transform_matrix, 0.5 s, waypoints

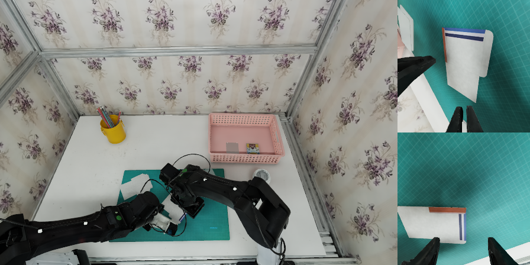R 210 -34 54, 3 4 -100, -62 -78 -5, 55. L 213 66 52, 53 -36 -77, -62 45 -64, 3. Camera -115 -77 881, 64 0 -76, -1 -100 0
right matrix: 0.784 -0.619 0.034 0.210 -0.620 -0.783 0.041 -0.034 0.002 -0.053 -0.999 0.054; gripper: 0.055
left matrix: -0.575 -0.622 0.531 0.213 -0.818 0.449 -0.358 0.066 -0.016 -0.641 -0.767 0.052; gripper: 0.003

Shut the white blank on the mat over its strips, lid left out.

right matrix: 0.797 -0.600 0.064 0.213 -0.604 -0.793 0.086 -0.030 -0.001 -0.107 -0.994 0.049; gripper: 0.056
left matrix: -0.607 -0.580 0.543 0.224 -0.795 0.444 -0.414 0.067 -0.001 -0.683 -0.730 0.057
